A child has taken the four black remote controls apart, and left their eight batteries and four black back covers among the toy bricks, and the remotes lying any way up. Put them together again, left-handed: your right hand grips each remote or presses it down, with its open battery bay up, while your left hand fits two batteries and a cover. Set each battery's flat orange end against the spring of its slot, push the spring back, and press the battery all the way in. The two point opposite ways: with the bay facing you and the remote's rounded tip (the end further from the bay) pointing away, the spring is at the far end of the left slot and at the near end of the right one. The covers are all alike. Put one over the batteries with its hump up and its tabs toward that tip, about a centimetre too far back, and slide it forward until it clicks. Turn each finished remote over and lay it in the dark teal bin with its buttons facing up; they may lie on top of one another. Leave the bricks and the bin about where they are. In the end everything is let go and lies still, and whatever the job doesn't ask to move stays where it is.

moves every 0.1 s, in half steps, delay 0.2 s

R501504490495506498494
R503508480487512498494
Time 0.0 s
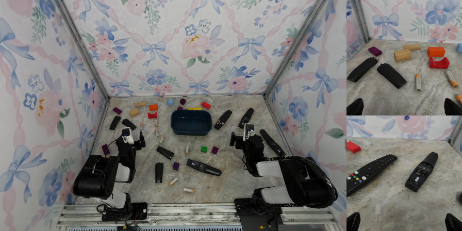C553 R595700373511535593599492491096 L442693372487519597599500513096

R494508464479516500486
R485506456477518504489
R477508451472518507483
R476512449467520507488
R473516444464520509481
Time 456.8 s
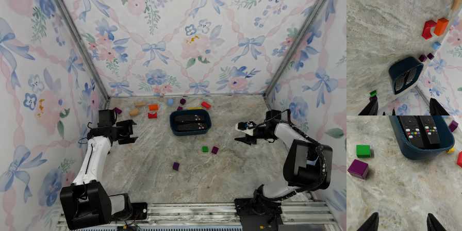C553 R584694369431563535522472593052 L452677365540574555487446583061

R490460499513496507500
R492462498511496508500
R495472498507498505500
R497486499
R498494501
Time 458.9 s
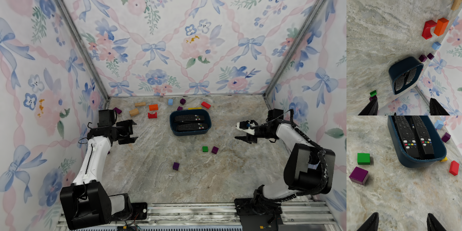C553 R583689368428559537521467592052 L452677365540574555487446583061

hold
hold
hold
hold
hold
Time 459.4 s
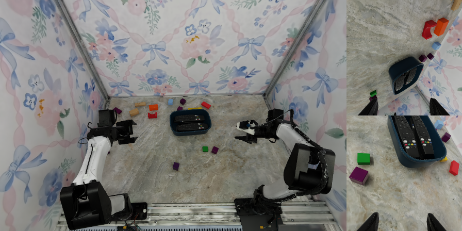C553 R583689368428559537521467592052 L452677365540574555487446583061

done
